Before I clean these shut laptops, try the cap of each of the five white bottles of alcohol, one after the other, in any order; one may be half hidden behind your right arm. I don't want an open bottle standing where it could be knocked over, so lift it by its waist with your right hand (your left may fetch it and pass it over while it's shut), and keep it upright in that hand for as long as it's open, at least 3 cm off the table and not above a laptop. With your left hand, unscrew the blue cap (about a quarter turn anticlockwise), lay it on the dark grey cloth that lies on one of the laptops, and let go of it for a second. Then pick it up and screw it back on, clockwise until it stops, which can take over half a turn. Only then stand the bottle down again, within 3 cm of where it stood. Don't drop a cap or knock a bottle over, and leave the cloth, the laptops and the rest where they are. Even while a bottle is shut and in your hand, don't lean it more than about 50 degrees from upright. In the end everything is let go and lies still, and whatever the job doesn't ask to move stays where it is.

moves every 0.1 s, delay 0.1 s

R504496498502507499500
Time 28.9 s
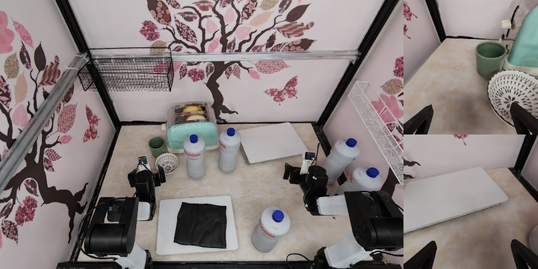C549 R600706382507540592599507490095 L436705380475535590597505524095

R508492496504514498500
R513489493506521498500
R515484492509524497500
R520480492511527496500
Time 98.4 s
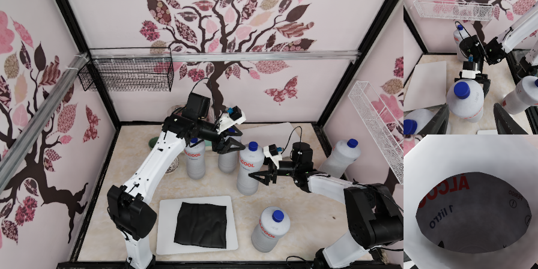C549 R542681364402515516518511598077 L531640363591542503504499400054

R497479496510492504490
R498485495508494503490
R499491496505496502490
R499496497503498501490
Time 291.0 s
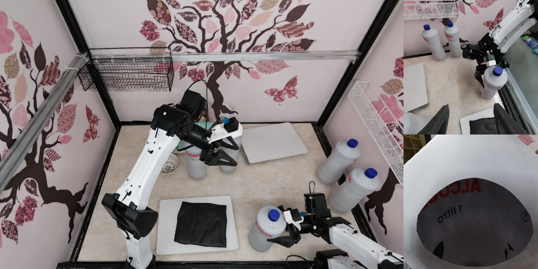C549 R550694311401509495495501600077 L523632342585549483481499402054

hold
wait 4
R500501501499500499518
R500501501499500499518
R500501501500500499517
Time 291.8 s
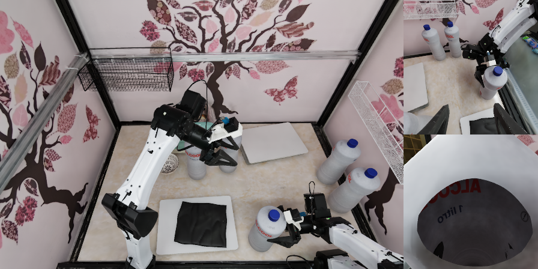C549 R550694310400507493493504600093 L523632342585549483481499402054

R501504505503502497500
R501505507504503495500
R501506507504503495500
R501508507503503494500
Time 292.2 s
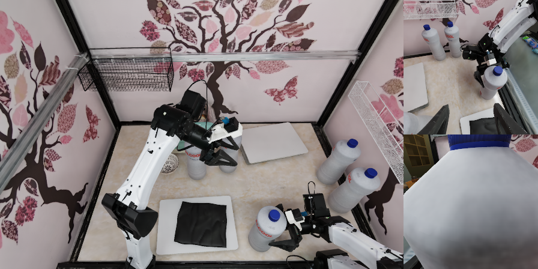C549 R550692309400505492492503600094 L523632342585549483481499402054

R501510505502503494500
R500511504501503494500
R500510503501503495500
R500508503500503496500
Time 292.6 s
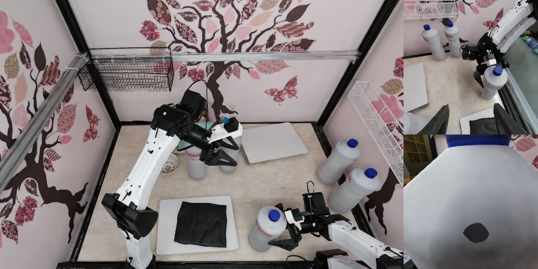C549 R550693310401507493493501600094 L523632342585549483481499402054

R501508502499502497500
R501507502498502497500
R502508500498503496500
R504507498498504496500
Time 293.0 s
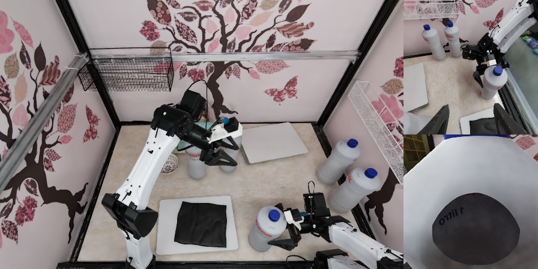C549 R550694310401509494494502600094 L523632342585549483481499402054

R505506498499504496500
R506506497498504496500
R506505497498504496500
R506502499499504496500
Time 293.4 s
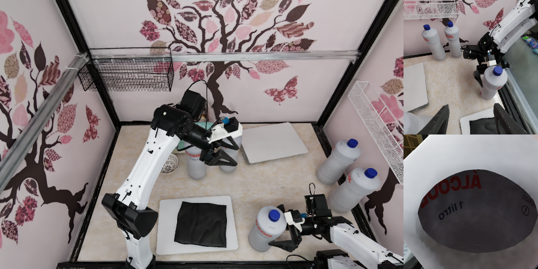C549 R551696310401512498498503600094 L523632342585549483481499402054

R506500499500504495500
R505500499500503495500
R505500498500503494500
R505501498499503494500
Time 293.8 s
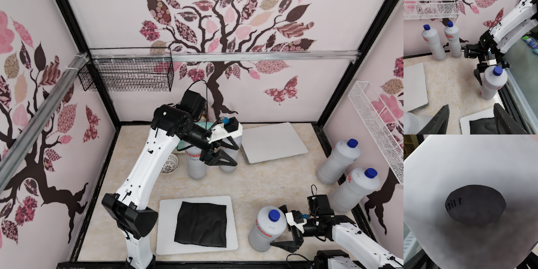C549 R553696310401516502502502600094 L523632342585549483481499402054

R506501498499503493500
R506501498499502493500
R507501497498502492500
R507502496498501491500
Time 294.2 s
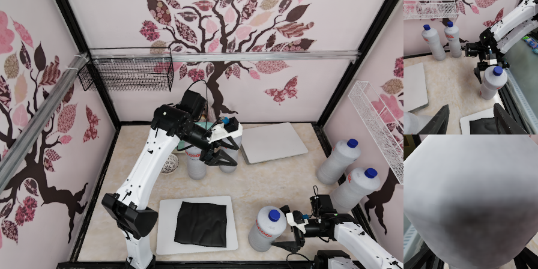C549 R555696310403522505506501600094 L523632342585549483481499402054

R508502496498501490500
R508502495497501490500
R509502494497501489500
R509503493496500489500
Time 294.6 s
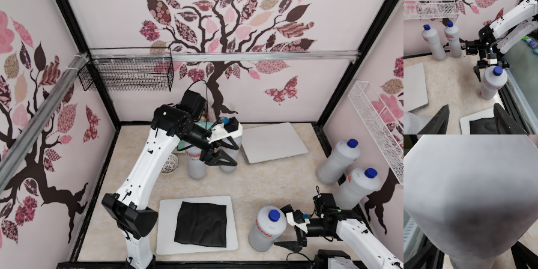C549 R557696310405531507508501600094 L523632342585549483481499402054

R510503492496499487500
R512503491495499486500
R515500490494499483500
R518499489492499481500
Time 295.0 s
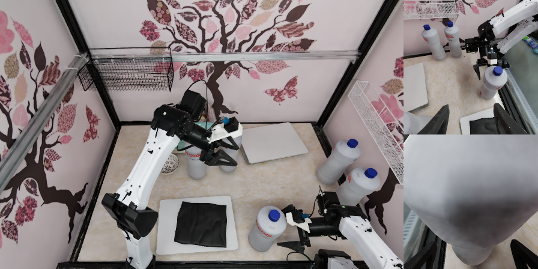C549 R560696310410544507508501600094 L523632342585549483481499402054

R524489492491499479500
R528481495490500477500
R526474500492501481500
R522473502494501485500
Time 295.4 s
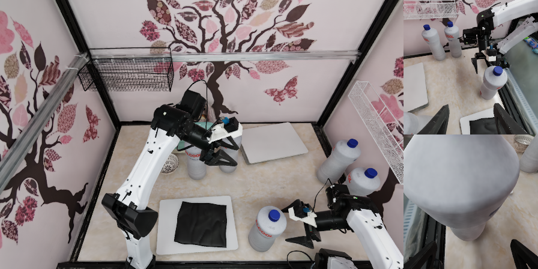C549 R568690313422562509511499599094 L523632342585549483481499402054

R518473504495502488500
R517472507497502490500
R511481502496501493500
R506492496495501496500
